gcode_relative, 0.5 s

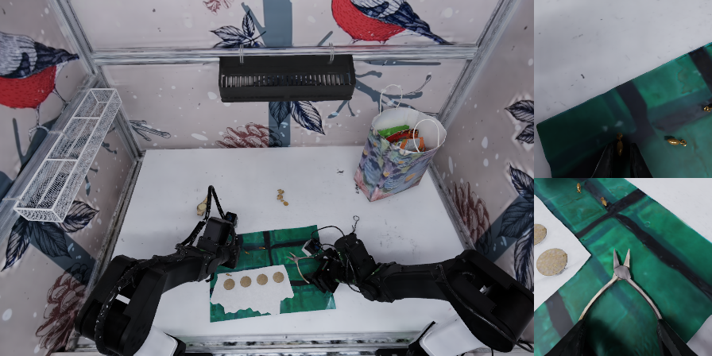R 248 -70 18, 41 59 -70, 82 -58 -1, 64. L 313 178 18, 53 -19 -83, -33 -95 1, 16. Camera -123 64 886, 64 0 -77, -2 -100 -1

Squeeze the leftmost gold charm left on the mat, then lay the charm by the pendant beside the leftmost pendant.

T1 G91 G1 X0.0 Y0.0 Z0.0 A0.0 B0.0 C0.0 S65.0
T2 G91 G1 X0.0 Y0.1 Z-0.4 A0.0 B0.0 C0.0 S16.9
